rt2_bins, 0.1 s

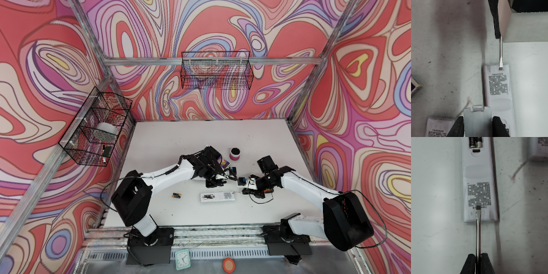R 179 -138 69, 0 60 -80, 100 -2 -2, 4. L 211 -20 121, 3 -54 -84, -100 2 -5, 25. Camera -141 57 891, 64 -1 -77, -2 -100 -1

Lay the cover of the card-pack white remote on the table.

0 128 128 128 128 128 128 255 134 120 123 131 129 127 189
